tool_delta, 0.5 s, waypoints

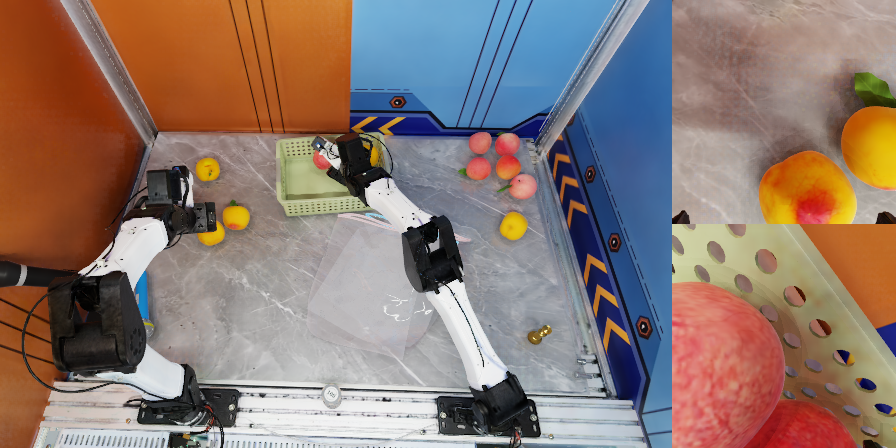R 15 889 745, -17 56 81, 58 -61 54, 69. L -344 830 514, -5 83 56, 100 0 8, 82. Camera 933, -1 86 51, 100 1 0

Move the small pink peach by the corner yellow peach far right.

R495502503500499501499 L514499464500498499501
